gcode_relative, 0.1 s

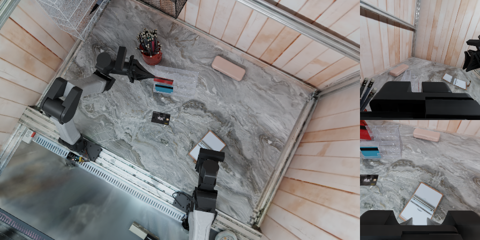R 219 -234 109, 66 21 -72, 29 -96 0, 31. L 420 133 138, 33 -94 2, -94 -33 12, 0. Camera 188 -124 1182, 12 6 -99, 47 -88 0

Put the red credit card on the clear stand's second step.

T1 G91 G1 X1.5 Y-0.7 Z1.2 A-0.1 B-0.4 C-0.2 S30.3
